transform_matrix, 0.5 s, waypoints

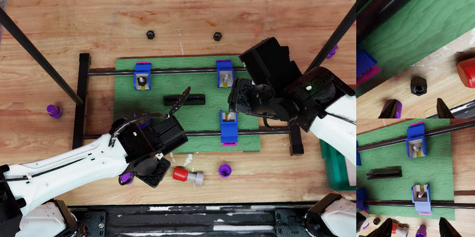R 258 -124 172, 32 23 -92, -9 -96 -27, 57. L 132 99 42, 0 1 -100, -55 -83 -1, 44. Camera -7 3 846, 32 3 -95, -1 -100 -3
right matrix: 0.942 -0.095 0.321 0.258 -0.173 -0.959 0.225 -0.124 0.286 -0.268 -0.920 0.172; gripper: 0.057
left matrix: 0.834 -0.552 0.001 0.132 -0.552 -0.834 0.006 0.099 -0.002 -0.005 -1.000 0.042; gripper: 0.044

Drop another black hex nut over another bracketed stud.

right matrix: 0.943 -0.094 0.318 0.257 -0.171 -0.960 0.222 -0.124 0.285 -0.264 -0.922 0.172
left matrix: 0.851 -0.525 0.013 0.135 -0.525 -0.851 -0.013 0.095 0.018 0.004 -1.000 0.019; gripper: 0.045
